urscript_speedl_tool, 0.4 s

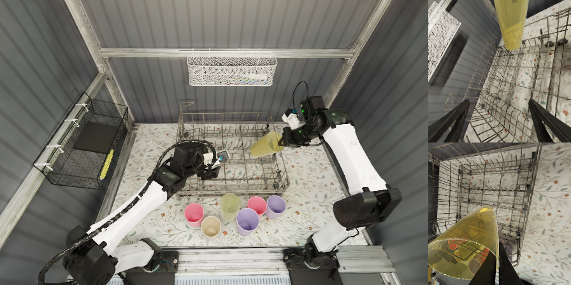R 269 604 488, -37 87 33, 93 34 15, 5. L -3 614 435, 57 46 68, 32 63 -71, 94. Camera 884, 0 77 63, 100 0 0

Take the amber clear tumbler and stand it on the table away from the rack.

speedl(in_tool([0.015, -0.200, 0.144, 0.45, 0.11, -0.67]), a=5) # right
rq_move(255) # right
speedl(in_tool([-0.003, 0.001, 0.000, 0.00, 0.00, -0.01]), a=5) # left
rq_move(0) # left
